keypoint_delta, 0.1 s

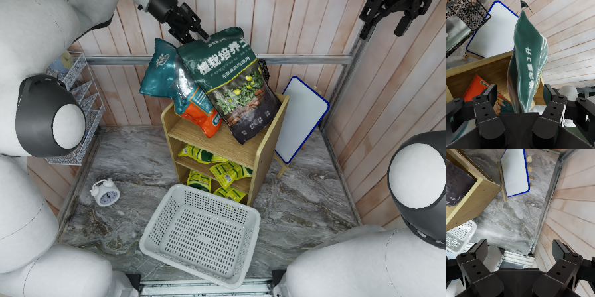R 358 255 535, 0 100 0, 96 0 28, 85. L -63 339 665, 74 63 -25, 40 -70 -59, 62. Camera 890, 0 78 63, 100 0 0

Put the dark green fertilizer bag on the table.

R500500500 L502502498499505503502498498
